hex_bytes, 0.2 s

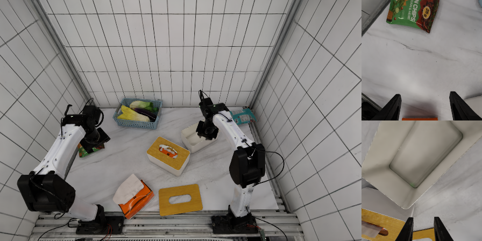R 118 726 507, -11 98 15, 93 16 -33, 29. L -405 692 436, -19 96 21, 70 -2 71, 60. Camera 885, 0 76 65, 100 0 0

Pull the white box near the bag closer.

8EB83383F67D889B34A388367BE82680981B8145A8
